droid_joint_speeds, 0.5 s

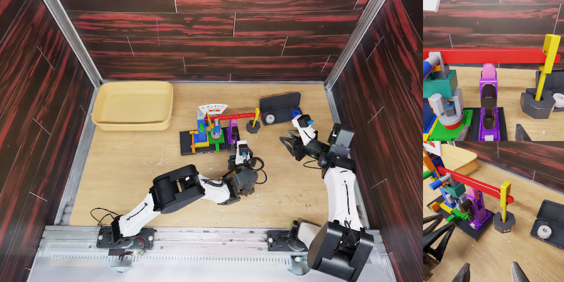R joints -18 64 45 -23 -54 -32, 313 -259 217, 66 64 -40, 67 -74 -7, 36. L joints -70 134 75 59 -76 -1, 327 -102 131, 99 11 0, 11 -99 2, 40. Camera -137 -15 981, 49 2 -87, 2 -100 -1

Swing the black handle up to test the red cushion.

[-0.16, 0.13, -0.01, 0.08, -0.38, -0.23, 0.62, 0.00, 0.00, 0.00, 0.00, 0.00, 0.00, 0.57]
